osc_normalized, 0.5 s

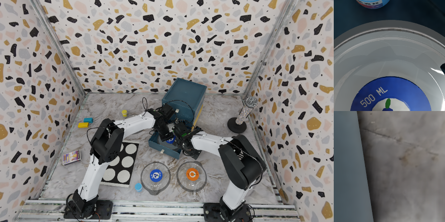R 304 -143 24, 36 -5 -93, -52 -84 -15, 94. L 362 -48 36, 11 -34 -94, -95 -32 1, 0. Camera -139 -43 866, 64 1 -77, 2 -100 0

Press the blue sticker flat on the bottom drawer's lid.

[0.000, 0.000, 0.000, 0.000, 0.000, 0.000, -0.99, 0.005, 0.000, 0.008, 0.003, -0.003, -0.010, 1.00]
